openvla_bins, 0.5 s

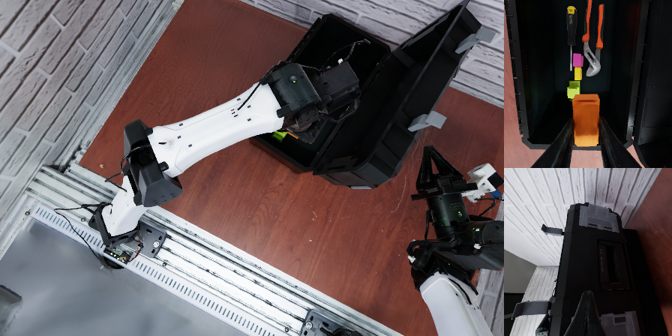R 354 -31 545, -13 -96 24, 0 24 97, 0. L 111 -105 641, 17 -4 98, 84 53 -12, 31. Camera 754, -1 -22 -97

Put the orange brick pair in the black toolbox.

128 128 128 128 128 128 0 132 134 172 120 124 130 0
